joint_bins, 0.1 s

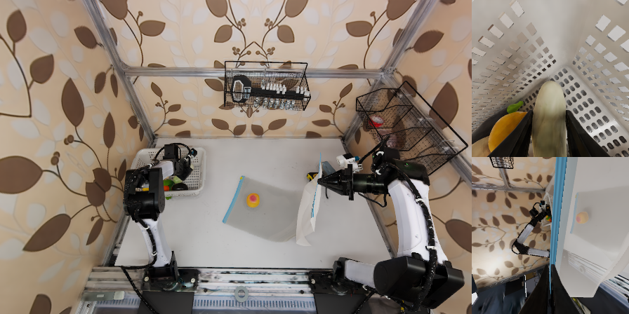R joints -15 73 79 -86 -65 12, 238 -210 323, 30 86 -41, -15 -38 -91, 3. L joints 5 115 72 -15 8 41, 477 325 41, 52 -9 -85, -55 -79 -26, 46. Camera -123 62 889, 63 1 -78, 1 -100 0

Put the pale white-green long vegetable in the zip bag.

128 128 128 128 128 128 0 128 128 128 128 128 128 100
